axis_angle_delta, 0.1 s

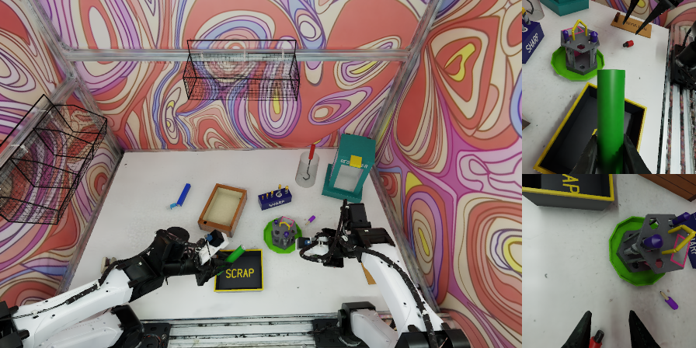R 202 -219 112, 27 49 -83, 96 -8 27, 36. L 166 40 134, 23 -82 -52, -92 -36 16, 20. Camera -124 -49 874, 64 -2 -77, -3 -100 0

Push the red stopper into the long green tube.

right position: -0.4 -1.5 -0.9; rotation: 0.86 0.24 -0.46 7.9; gripper: 3.6
left position: 0.0 0.0 0.0; rotation: 0.47 0.81 -0.35 0.1; gripper: 0.0
